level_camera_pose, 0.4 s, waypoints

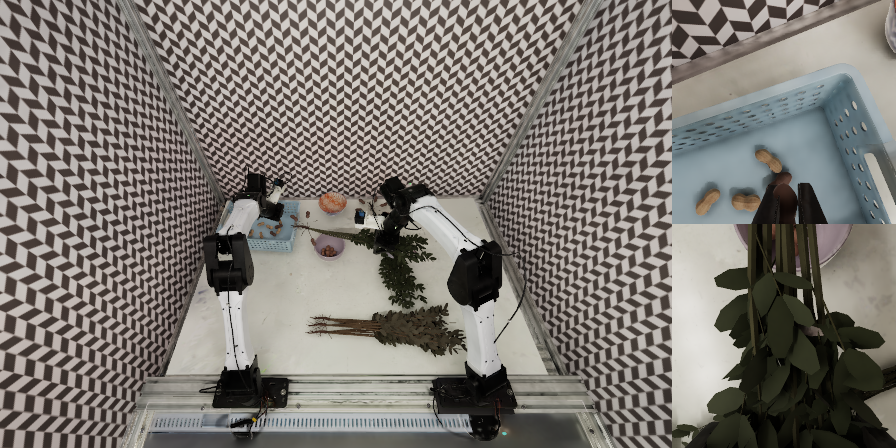R 123 746 525, -35 94 5, 20 2 98, 78. L -239 794 702, 19 81 55, 93 3 -38, 12. Camera 888, -2 78 63, 100 2 0
R531686381465594505520502598078 L440698426519581555593503462012

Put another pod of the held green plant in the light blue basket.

R531686381465594505520502598074 L441712426516583554596499472008
